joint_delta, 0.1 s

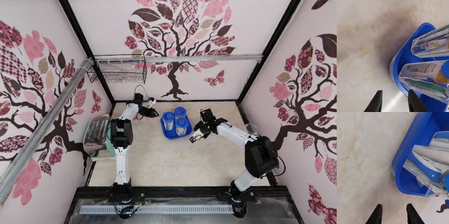R joints 23 96 67 -34 -11 -110, 356 -121 107, 34 35 -88, 62 62 48, 32. L joints -3 134 113 -49 40 14, 516 162 97, 22 -66 -72, -49 -71 50, 35. Camera -124 50 910, 63 2 -77, 0 -100 -2

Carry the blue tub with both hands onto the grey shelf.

R509534502551511517499 L484520494548498478499
